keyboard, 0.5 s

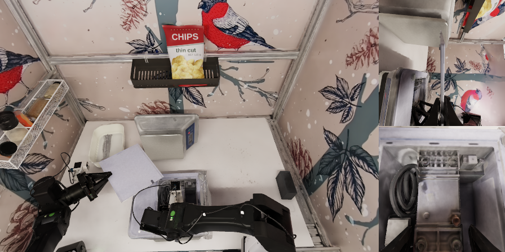R -50 786 285, -1 79 61, 100 -2 4, 69. L -307 679 367, 79 9 61, 6 -100 6, 4. Camera 900, -1 74 67, 100 1 0

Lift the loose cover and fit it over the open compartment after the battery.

R> d11 r84 w13 k2 l1 L> x4
